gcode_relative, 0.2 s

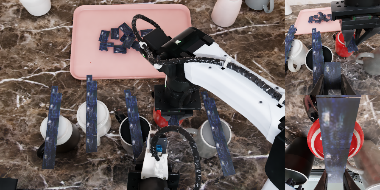R 226 -95 112, -19 -1 -98, 3 -100 1, 26. L 128 -39 143, 83 0 -56, -3 -100 -5, 26. Camera 5 -9 787, 38 -1 -93, 1 -100 2

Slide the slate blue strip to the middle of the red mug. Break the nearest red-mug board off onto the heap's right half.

T1 G91 G1 X-8.3 Y1.7 Z0.7 A0.7 B-0.4 C-0.6 S0.0
T2 G91 G1 X46.1 Y33.1 Z15.8 A-2.0 B4.7 C-3.0 S0.0
